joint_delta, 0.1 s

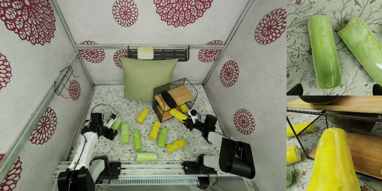R joints -15 77 20 18 -55 -27, 302 -243 106, 65 68 -34, 70 -71 -9, 41. L joints 7 59 36 -46 17 34, 221 281 94, 38 -25 -89, -52 -85 2, 92. Camera -115 61 898, 63 -1 -78, -1 -100 0

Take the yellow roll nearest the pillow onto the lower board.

R551604465799621648459 L508504503520498493501
